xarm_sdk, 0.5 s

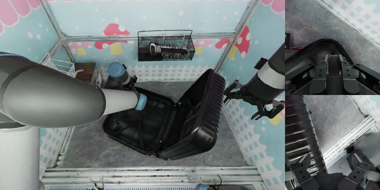R 330 -297 479, 2 0 -100, -67 -74 -1, 85. L 703 118 211, 45 -17 -88, 41 -83 38, 19. Camera 82 46 880, 63 -1 -78, -2 -100 -1
right.set_servo_cartesian([330.4, -296.8, 478.9, -179.3, -0.7, -42.0])
right.set_gripper_position(849)
left.set_servo_cartesian([702.5, 117.8, 210.5, 156.8, -17.3, 33.8])
left.set_gripper_position(188)

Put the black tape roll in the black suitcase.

left.set_servo_cartesian([669.3, 36.7, 139.2, 134.8, 0.1, 34.9])
left.set_gripper_position(0)
